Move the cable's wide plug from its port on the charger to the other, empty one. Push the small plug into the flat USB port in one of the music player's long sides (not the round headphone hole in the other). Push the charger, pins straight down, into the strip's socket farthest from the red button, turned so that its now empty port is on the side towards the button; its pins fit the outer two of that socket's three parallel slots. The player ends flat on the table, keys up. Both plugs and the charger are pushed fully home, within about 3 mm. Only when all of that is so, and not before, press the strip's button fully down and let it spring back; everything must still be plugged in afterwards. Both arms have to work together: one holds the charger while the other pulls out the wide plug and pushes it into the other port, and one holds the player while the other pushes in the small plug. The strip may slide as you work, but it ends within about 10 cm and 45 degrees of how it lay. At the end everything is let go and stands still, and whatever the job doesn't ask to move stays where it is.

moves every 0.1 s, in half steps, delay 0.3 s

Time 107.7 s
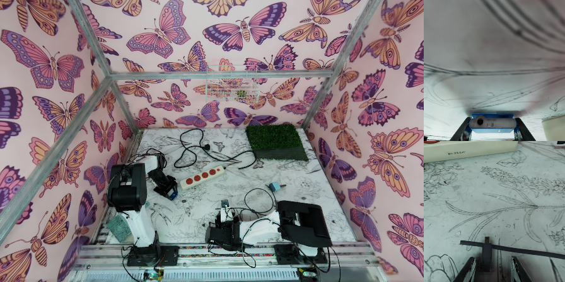C549 R517712323487558580598498517036 L452714343536590478557498582040

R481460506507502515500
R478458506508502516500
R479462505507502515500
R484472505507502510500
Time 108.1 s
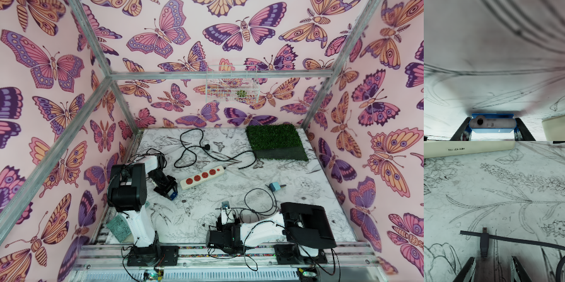C549 R518711321489559580598496517036 L452714343536590478557498582040

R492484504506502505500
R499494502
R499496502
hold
